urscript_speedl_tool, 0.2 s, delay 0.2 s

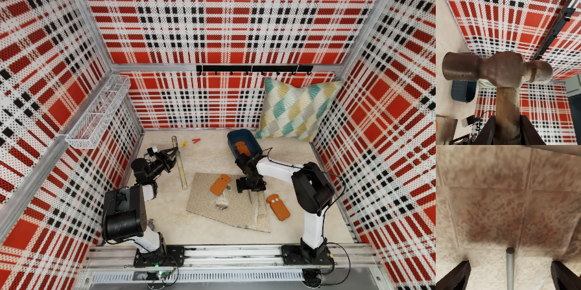R 169 857 412, 1 100 -2, 100 -1 9, 82. L -188 661 516, 64 -2 77, -7 -100 3, 21. Camera 884, 1 76 64, 100 -1 0

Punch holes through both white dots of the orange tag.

speedl(in_tool([0.000, 0.000, 0.000, 0.00, 0.00, 0.00]), a=5) # right
rq_move(13) # right
speedl(in_tool([0.000, 0.000, 0.000, 0.00, 0.00, 0.00]), a=5) # left
rq_move(255) # left
